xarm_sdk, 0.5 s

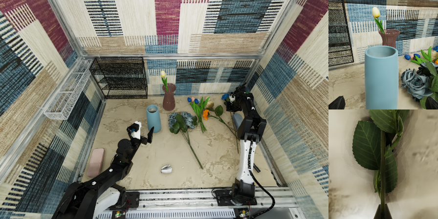R 565 -442 21, 31 -5 -95, -15 -99 0, 2. L 329 173 201, 92 -39 -1, -39 -92 1, 90. Camera -85 59 870, 62 0 -78, -2 -100 -2
right.set_servo_cartesian([565.3, -441.7, 21.3, 179.8, -18.6, -8.6])
right.set_gripper_position(15)
left.set_servo_cartesian([329.1, 172.5, 201.1, 154.7, -89.2, 2.0])
left.set_gripper_position(840)

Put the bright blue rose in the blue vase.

right.set_servo_cartesian([555.0, -446.6, 64.2, 180.3, -25.6, -8.4])
right.set_gripper_position(0)
left.set_gripper_position(850)
